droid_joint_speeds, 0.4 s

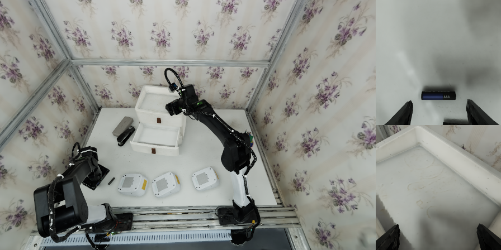R joints 28 122 118 -31 -4 -7, 517 -1 271, 70 46 -55, 59 -81 7, 89. L joints 19 78 36 -39 -9 -43, 200 401 30, 10 21 -97, 89 -45 0, 60. Camera -145 -16 882, 64 -7 -77, -6 -100 3

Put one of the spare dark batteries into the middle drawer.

[0.00, 0.00, 0.00, 0.00, 0.00, 0.00, 0.06, 0.01, 0.09, -0.12, 0.22, 0.01, 0.01, 0.36]
